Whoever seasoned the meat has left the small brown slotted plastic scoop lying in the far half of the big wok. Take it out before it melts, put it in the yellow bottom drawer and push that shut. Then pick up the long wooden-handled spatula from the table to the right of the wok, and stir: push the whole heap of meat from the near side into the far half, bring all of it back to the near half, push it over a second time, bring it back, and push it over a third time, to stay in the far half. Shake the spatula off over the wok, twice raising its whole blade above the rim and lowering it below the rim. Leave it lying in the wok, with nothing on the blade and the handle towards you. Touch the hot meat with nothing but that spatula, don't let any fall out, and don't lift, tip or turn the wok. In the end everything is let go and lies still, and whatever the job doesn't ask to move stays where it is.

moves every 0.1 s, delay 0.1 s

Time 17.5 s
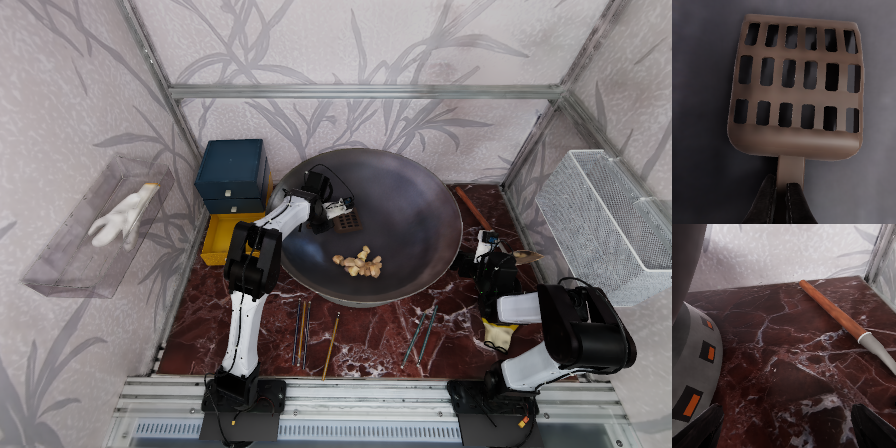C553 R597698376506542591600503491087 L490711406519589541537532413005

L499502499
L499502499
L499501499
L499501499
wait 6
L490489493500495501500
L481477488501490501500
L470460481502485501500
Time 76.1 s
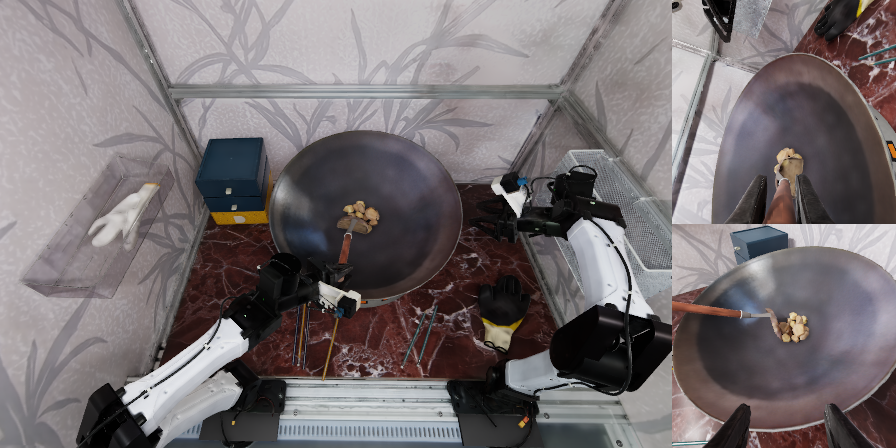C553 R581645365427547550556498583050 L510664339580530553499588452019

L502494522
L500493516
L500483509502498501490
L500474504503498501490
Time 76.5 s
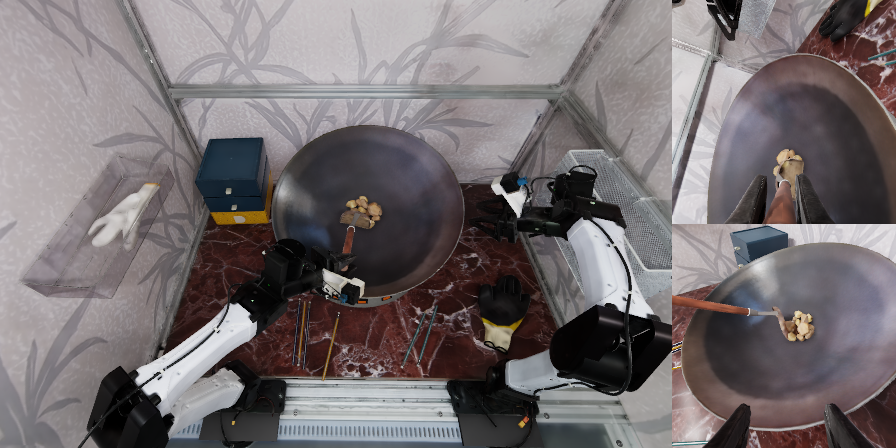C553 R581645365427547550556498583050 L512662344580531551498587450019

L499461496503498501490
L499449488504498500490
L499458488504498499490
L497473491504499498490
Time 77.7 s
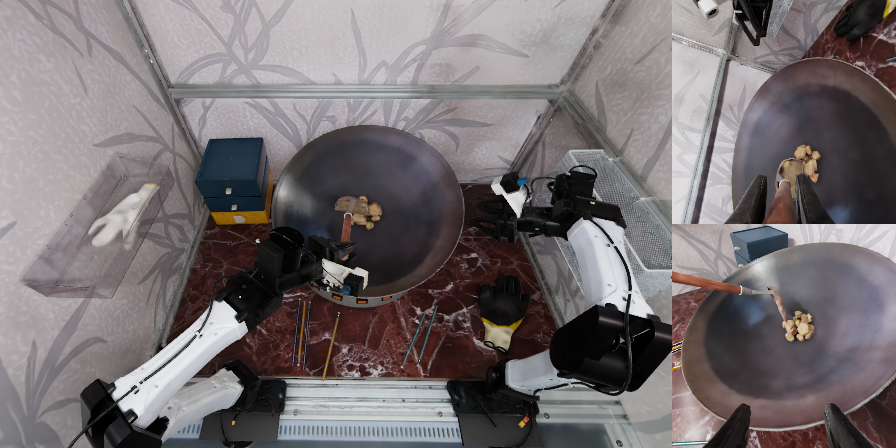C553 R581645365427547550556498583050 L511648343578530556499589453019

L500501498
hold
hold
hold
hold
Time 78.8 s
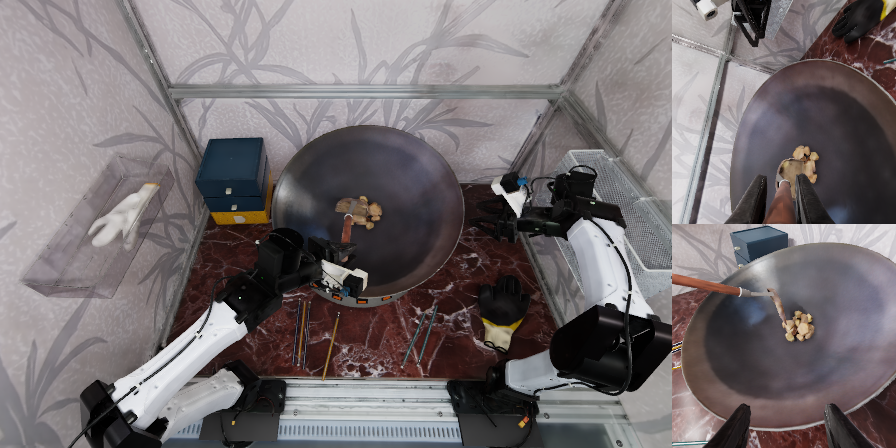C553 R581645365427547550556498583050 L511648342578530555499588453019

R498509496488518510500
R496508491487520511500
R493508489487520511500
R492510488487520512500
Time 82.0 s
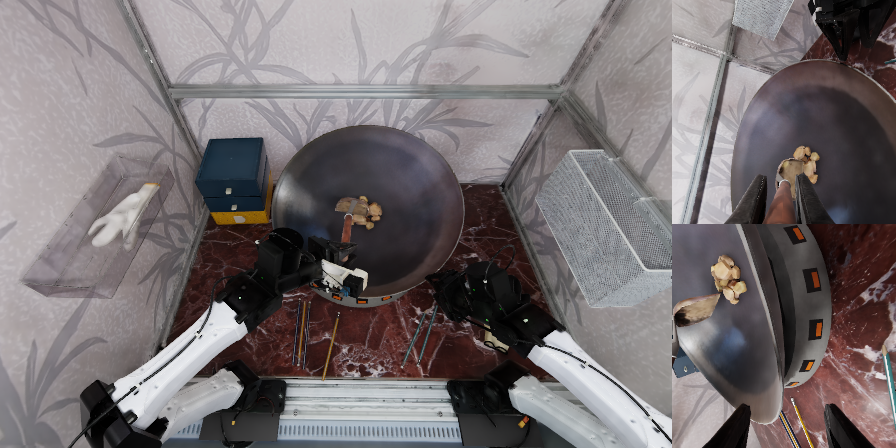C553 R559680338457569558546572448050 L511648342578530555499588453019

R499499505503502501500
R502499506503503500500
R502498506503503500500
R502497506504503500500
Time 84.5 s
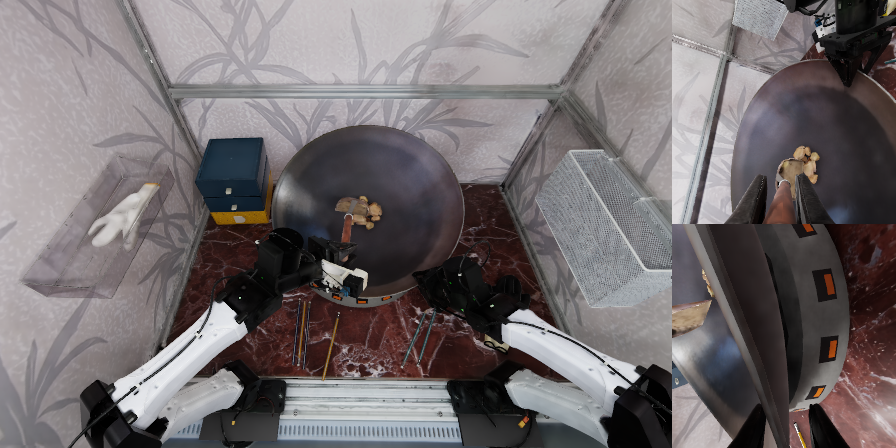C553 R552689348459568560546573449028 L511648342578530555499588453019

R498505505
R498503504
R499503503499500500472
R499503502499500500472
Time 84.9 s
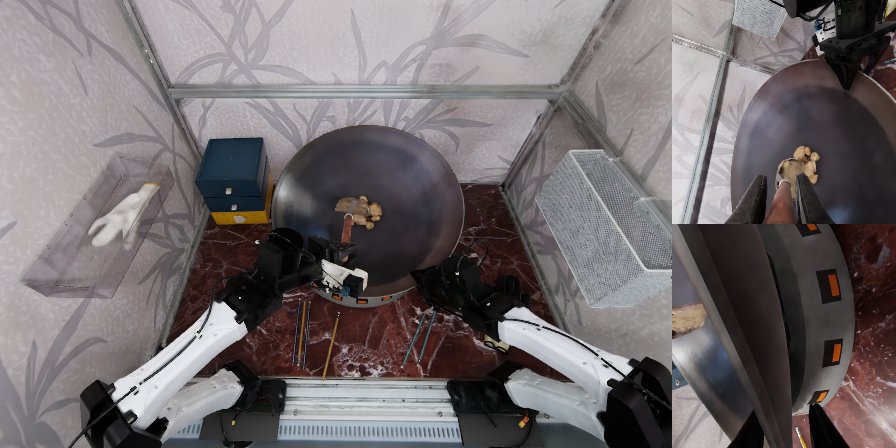C553 R552690349459568561545573449020 L511648342578530555499588453019

R500503502499500500490
R499502502500500500495
R499502502500500500495
R499502502500500500495
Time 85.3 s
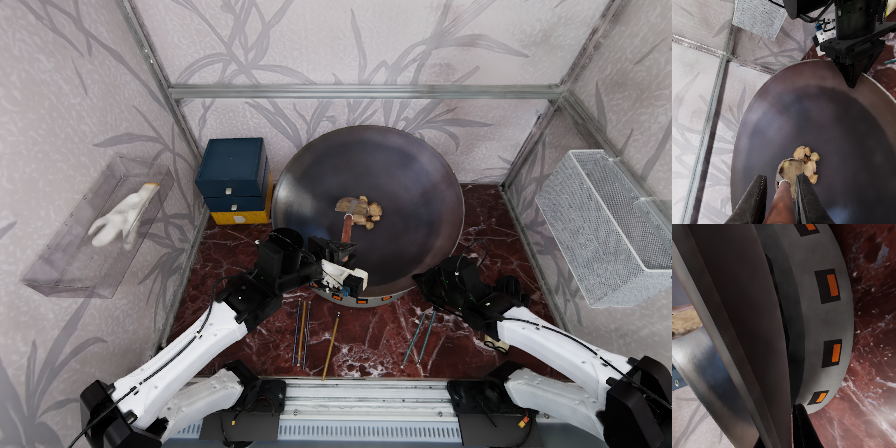C553 R552690349459568560545573448006 L511648342578530555499588453019

R500502501
hold
hold
hold
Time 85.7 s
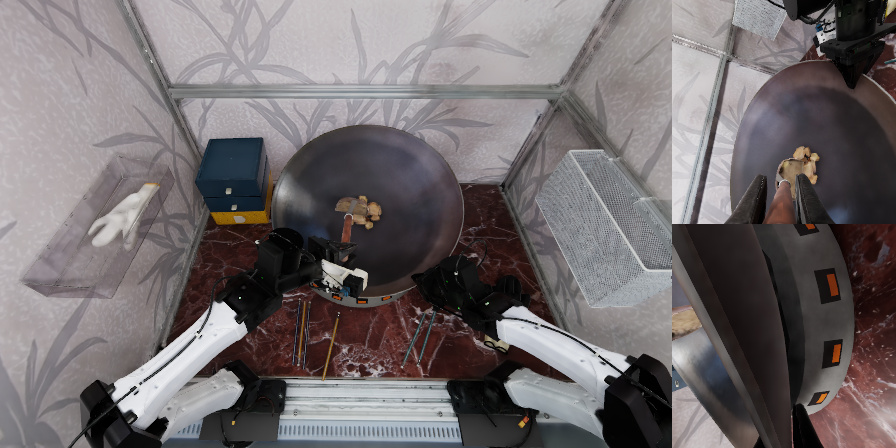C553 R552690349459568560545573448006 L511648342578530555499588453019

R499499498499499500495
R499498496497499500495
R498494492495499501495
R497491488493499502495
R496487483489499503495
R494483479488499504496
R493480476486499505496
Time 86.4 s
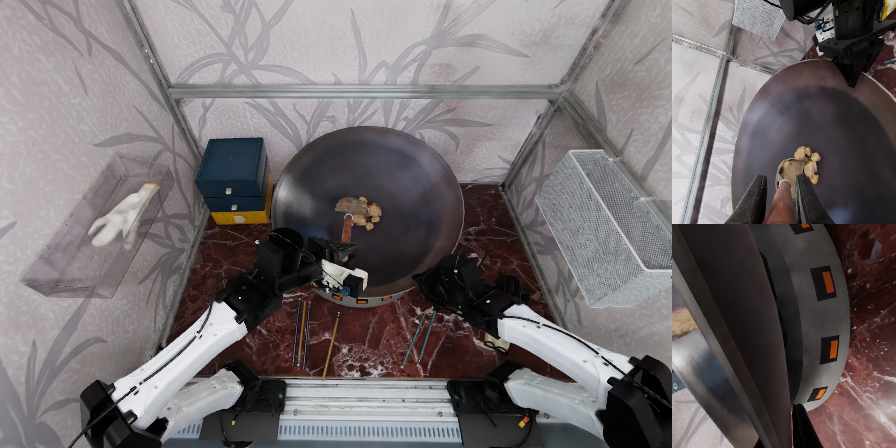C553 R552689348459572557544570443005 L511648342578530555499588453019

R492478475486498505496
R492477475486498506496
R492478475487497506496
R492480477488497506496
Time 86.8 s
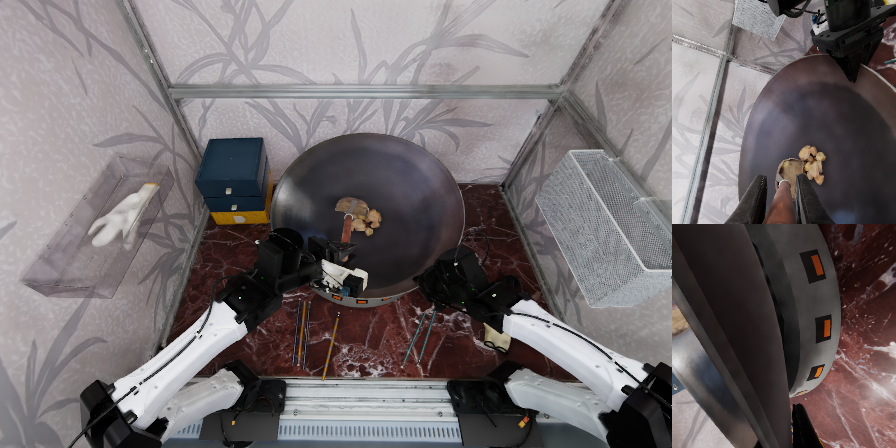C553 R551685345459576551542565437005 L511648342578530555499588453019

R492482478489497506496
R492484482492497505496
R492486484494497505496
R492488486495497505496
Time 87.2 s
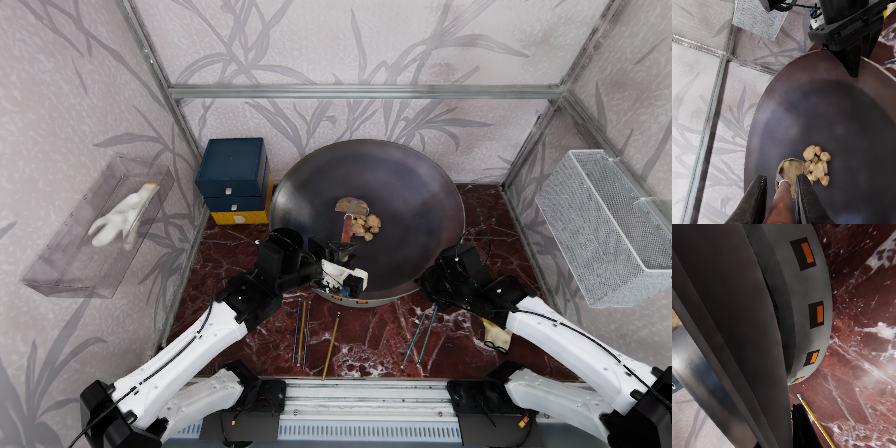C553 R551683342458579545541561432005 L511648342578530555499588453019

R493489487496497505496
R493489487496497505496
R493489488496497505496
R493489488496497505496
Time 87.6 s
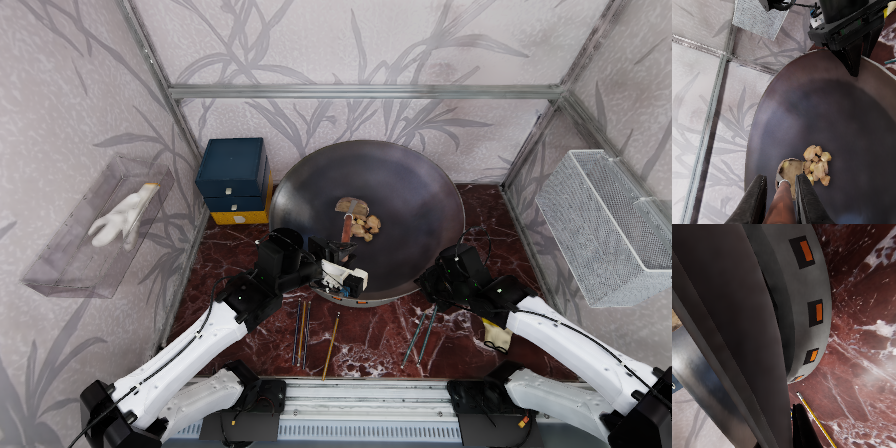C553 R551683341458579545541560432005 L511648342578530555499588453019

R493490490497497505496
R493492492498497505496
R494493494499497504496
R494495497500498503496
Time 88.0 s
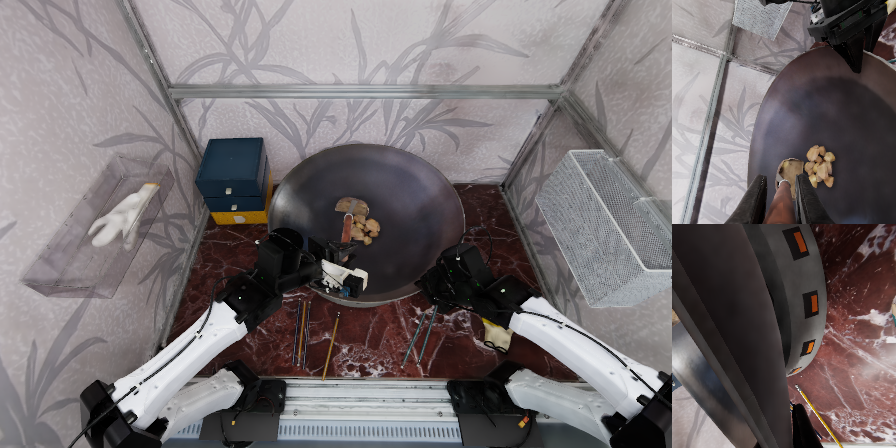C553 R550681339457580542540559430005 L511648342578530555499588453019

R495496498500498502496
R496496499
R497496500
R497497500
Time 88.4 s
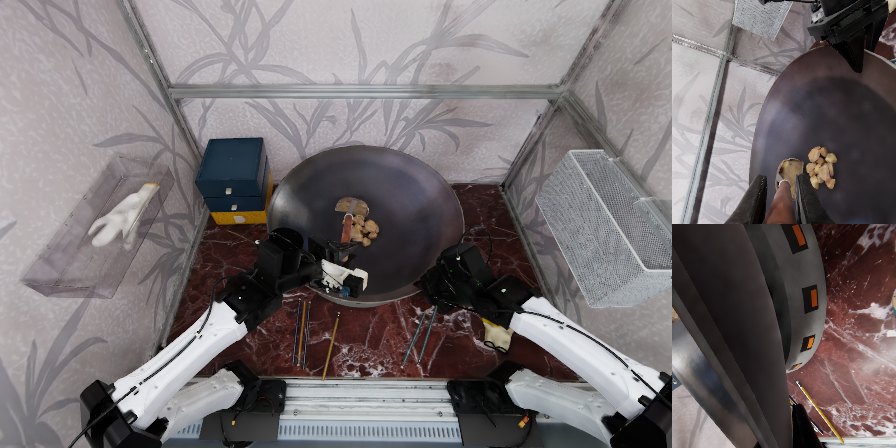C553 R550681339455580541539559429005 L511648342578530555499588453019

R497497501
R498498501
R498498501
R498498501
R498498501
R498498501
R498498501
R498498501
R499498501
R499499501
R499499501
hold
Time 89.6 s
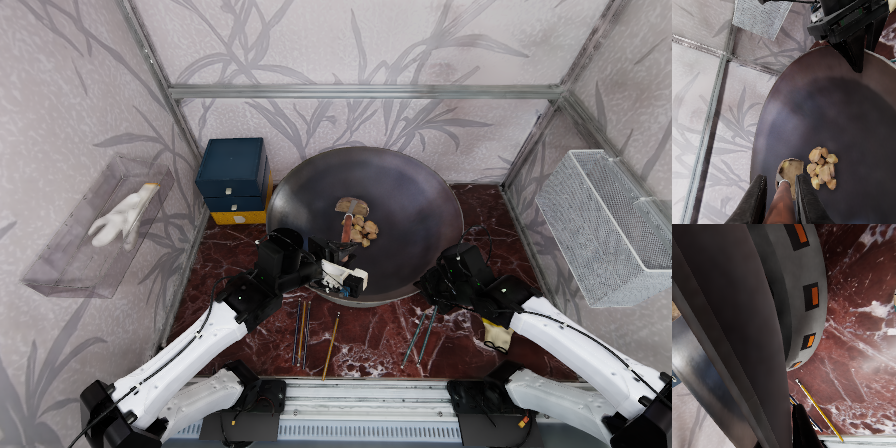C553 R549681339455579541540559430005 L511648342578530555499588453019

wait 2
R499498501 L502498497497493498490
R498498500 L503496494494485495490
R498498500500500502496 L504494491492479493490
R498497499 L500494494490473491490
R498497499 L502495494490476492490
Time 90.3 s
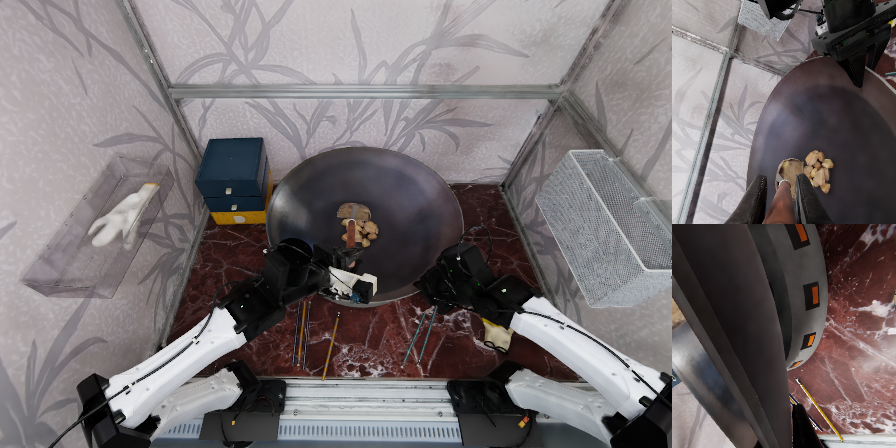C553 R549680338454579540540559430005 L515646337575529559507586450019

R498497499499500502496 L504495491491479493490
R498497499 L508492487493483493490
R498497499 L512490484494486493490
R498497499 L514497481495491496490
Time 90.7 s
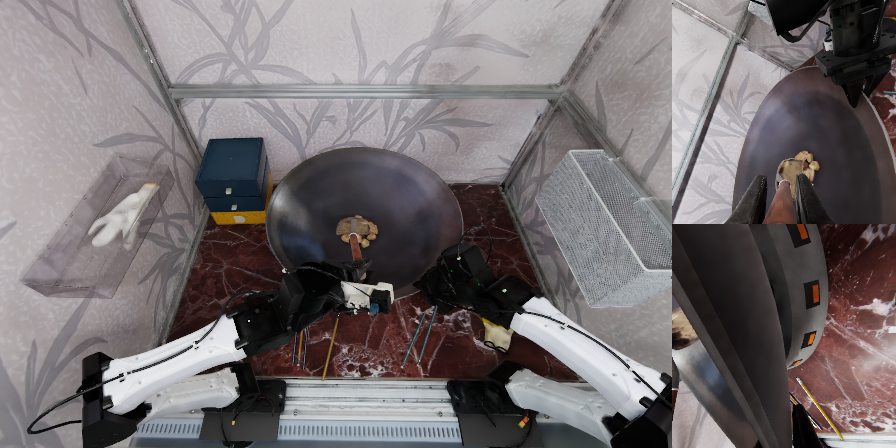C553 R549680338454579540540559430005 L521645328569528566520581445019

R498497499 L514507480495496498490
R498498500 L513513480496499500490
R499498500 L508520487497498500490
L504528493498496500490
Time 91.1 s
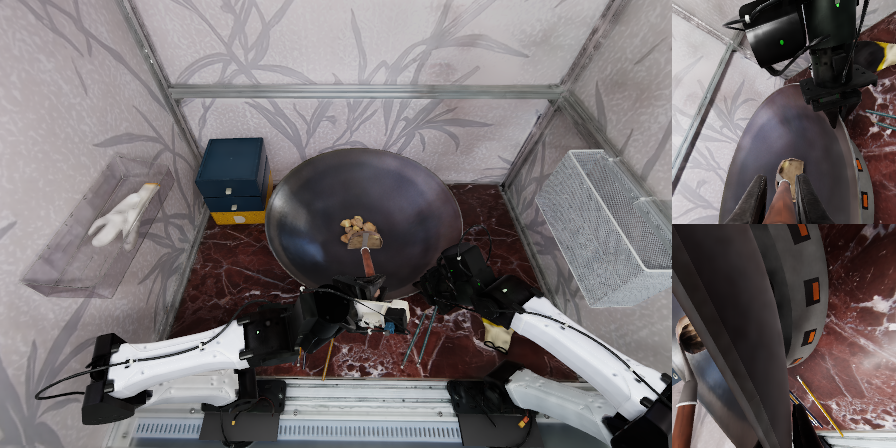C553 R549680338453579539540559429005 L526645320572528564521579442019

L500532499499495502490
L498528501499496504490
L499521505502496503490
L500518507503497502490
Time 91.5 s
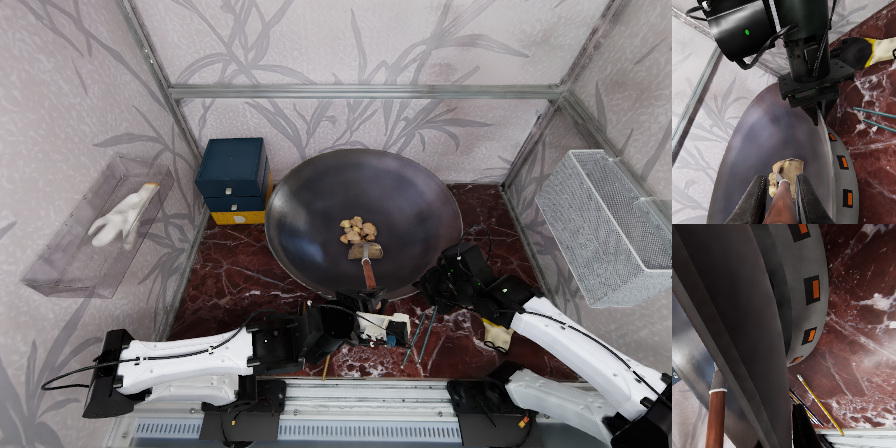C553 R549680338453579539539559429005 L526653318571529564521578442019

L500522510505498503490
L500523513506499503490
L500524517507499503490
L501523521507499503490
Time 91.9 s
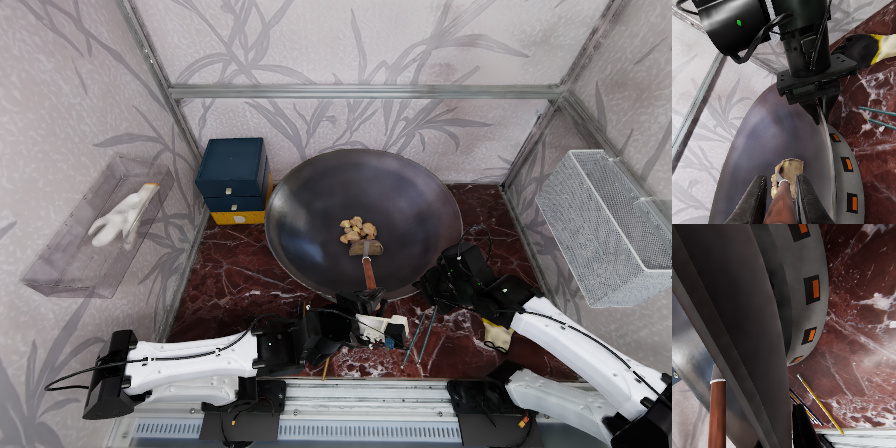C553 R548680338453579539539559429005 L526658321570525566522581446019

L502520523507500502490
L502517524507501502490
L501514525506501502490
L500514528506500503490
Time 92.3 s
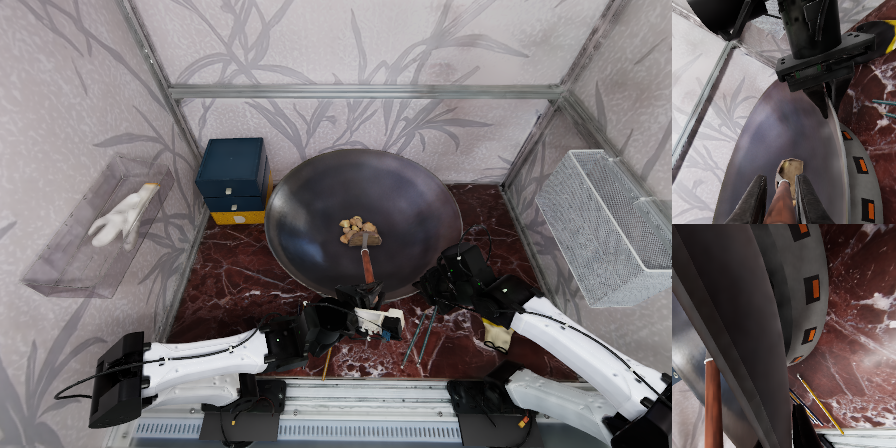C553 R548680338453579539539559429005 L527662327571521567523583450019

L499511528504499504490
L497509528503498505490
L494506527503496507490
L492503526503494508490
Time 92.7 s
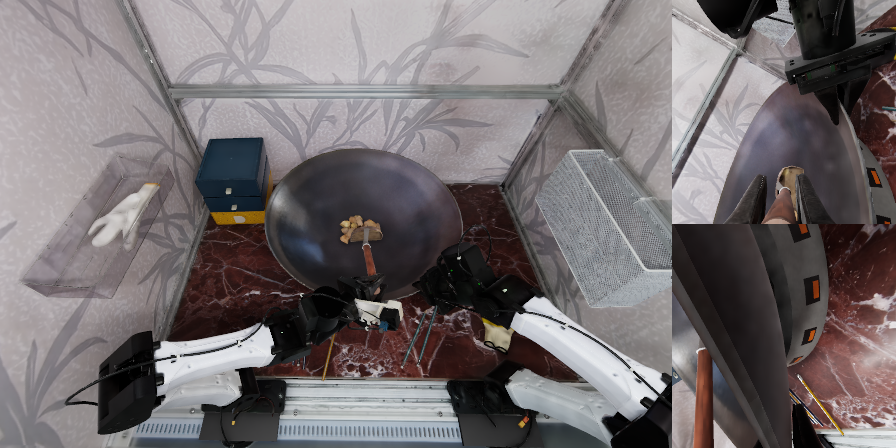C553 R549680338453579539540559429005 L528661331575517564524583450019

L491494523503492509490
L490486520503491510490
L489485518504491509490
L489483516504491508490
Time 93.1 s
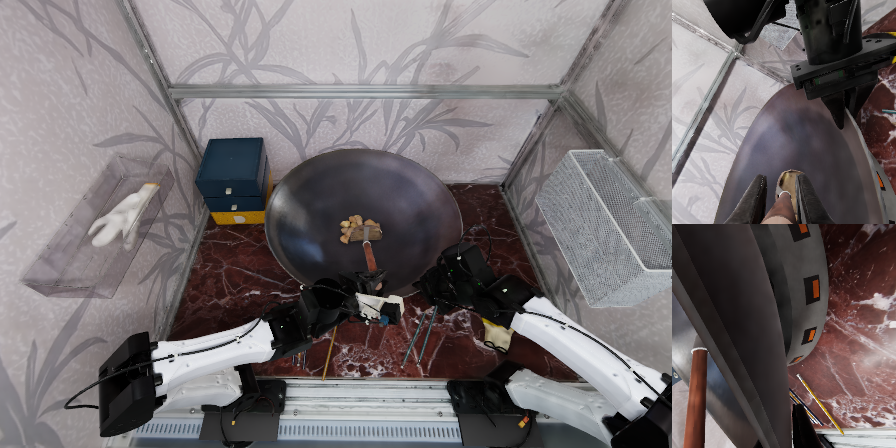C553 R548680338453579539539559429005 L529658332576519563522583448019

L488483512505491507490
L489482510504492506490
L489482509504492505490
L490484507504493505490
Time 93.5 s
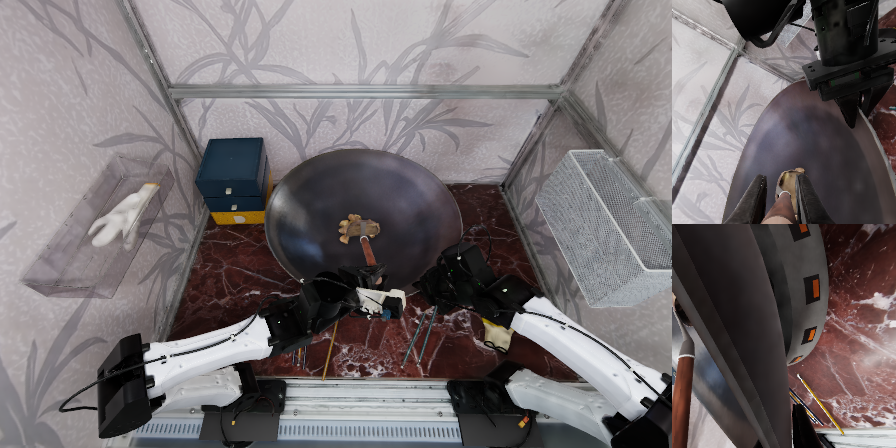C553 R548680338453579539539559429005 L528654334574520564522583449019

L491486506504493505490
L492487506504494505490
L492487506503494505490
L492489506503495505490
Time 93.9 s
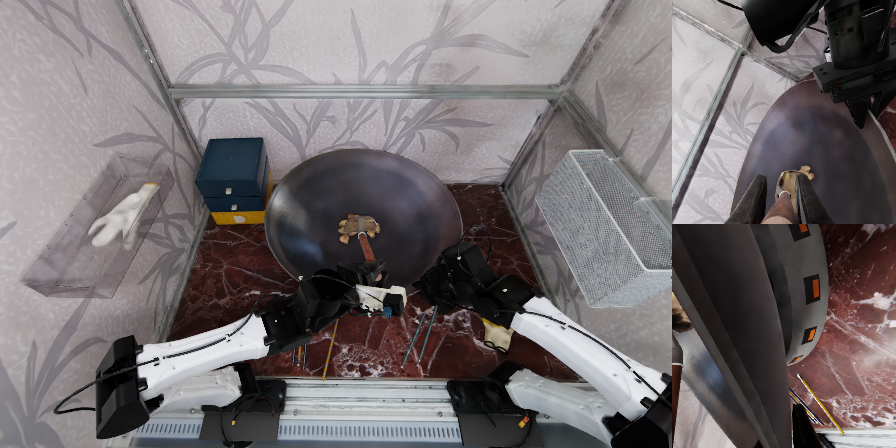C553 R548680338453579539539559429005 L527650334572520566522584451019

L493492505502495504490
L494495504502496504490
L495497503502497504490
L496497503501497504490
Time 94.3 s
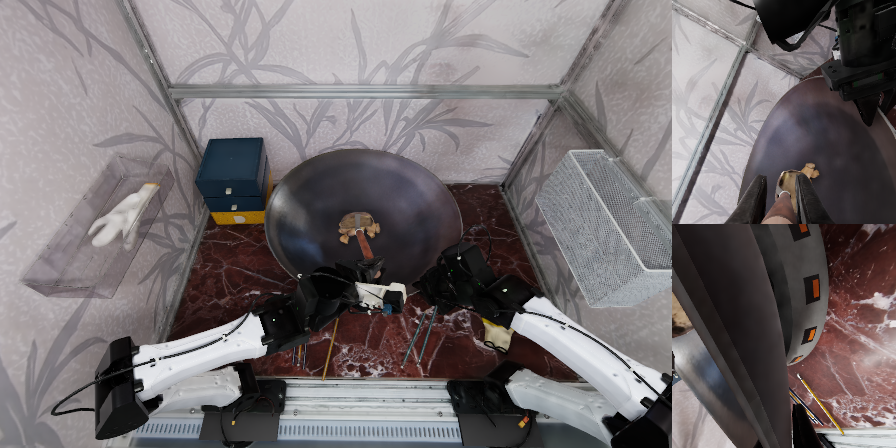C553 R548680338453579539539559429005 L526648335571519568523585452019

L496497503501497504490
L497498503501497503490
L498500502
hold
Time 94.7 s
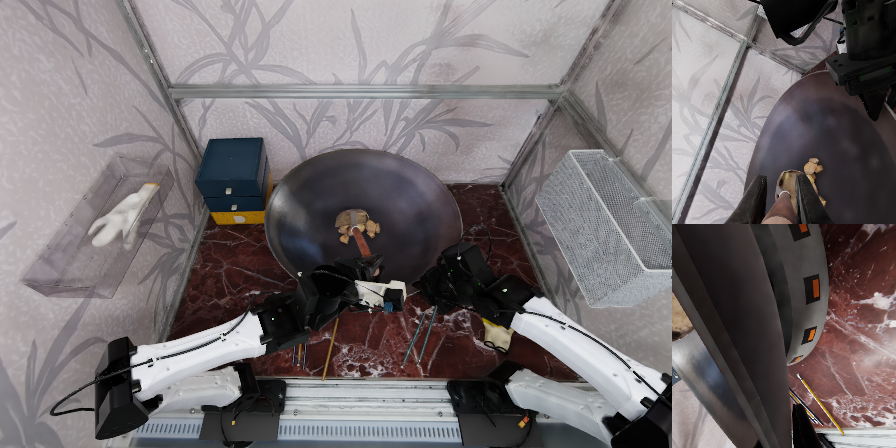C553 R548680338453579539539559429005 L525648336568521570521586454019

hold
L502499498
L502498498
L502498499
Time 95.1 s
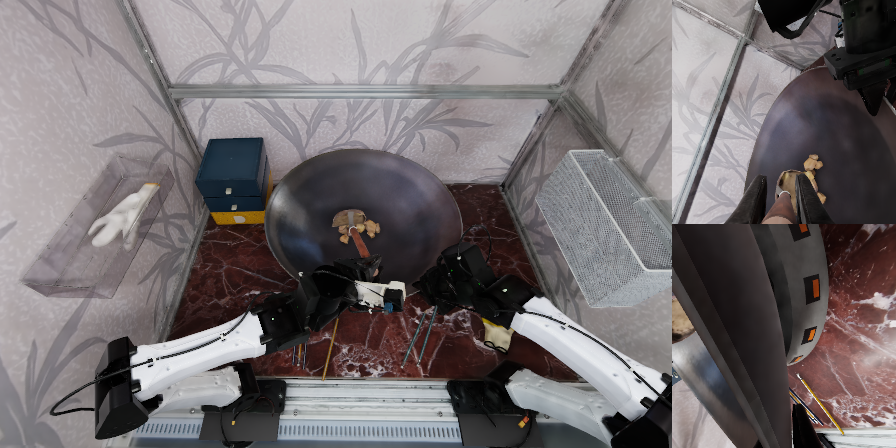C553 R548680338453579539539559429005 L525648336568522570520586454019

L501498500
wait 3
L498497489497504503490
L494495478495508508490
L490495469493510511490
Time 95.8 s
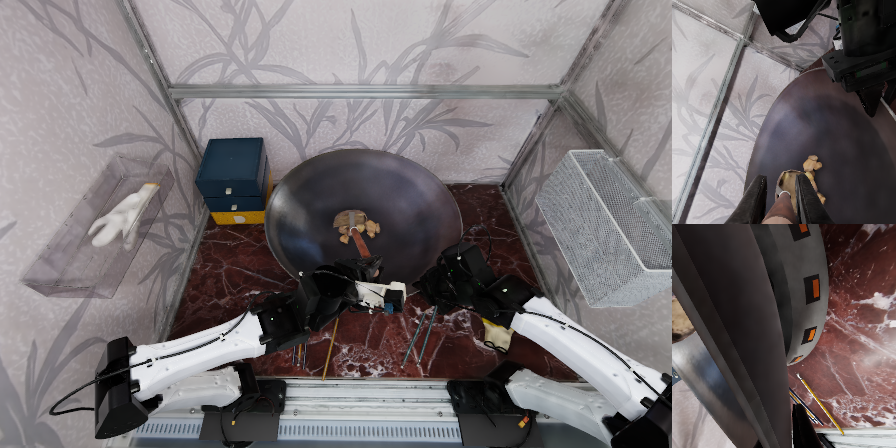C553 R548680338453579539539559429005 L525648335569523569519586453019

L487499464492512514490
L487518469491509514490
L487536475491506514490
L489549482492503512490
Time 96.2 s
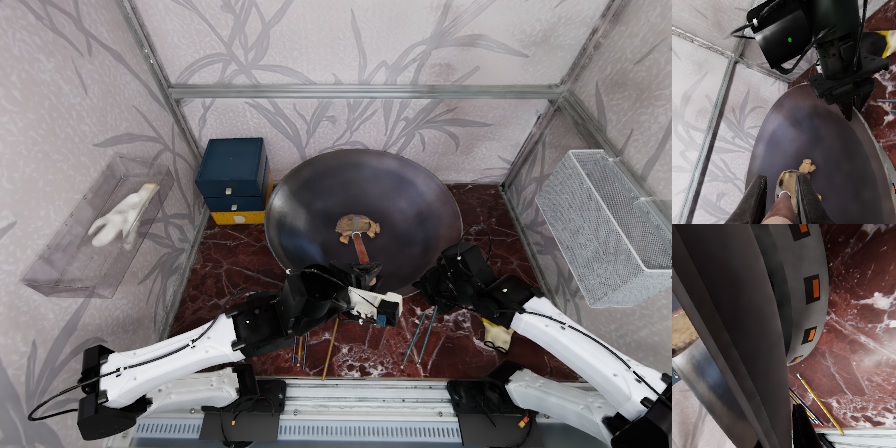C553 R548680338453579539539559429005 L522642324574530560508585448019

L490553488494501509490
L491550492495500508490
L493542495497499507490
L495530499500500504490
